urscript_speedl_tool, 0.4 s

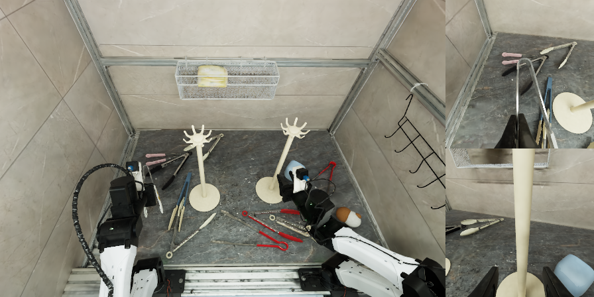R 250 686 434, -30 12 95, 95 0 30, 49. L -260 641 361, -12 56 82, 99 0 15, 3. Camera 886, 1 77 64, 100 -1 0

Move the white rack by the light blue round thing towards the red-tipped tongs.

speedl(in_tool([-0.001, 0.001, -0.013, 0.00, -0.01, 0.01]), a=5) # right
rq_move(121) # right
speedl(in_tool([0.000, 0.000, 0.000, 0.00, 0.00, 0.00]), a=5) # left
rq_move(255) # left
